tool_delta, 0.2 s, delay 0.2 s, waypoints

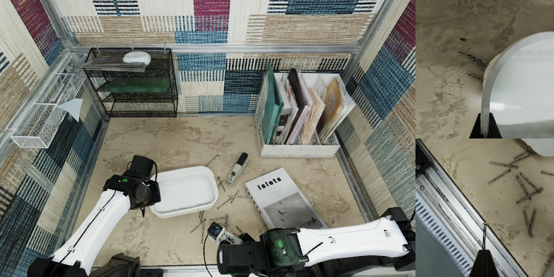R 65 728 151, -34 91 24, 60 1 80, 2. L -202 774 345, 2 95 31, 97 -9 22, 4. Camera 886, 0 78 62, 100 0 0

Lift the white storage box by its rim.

R580529531505490476498 L425488487487495521496
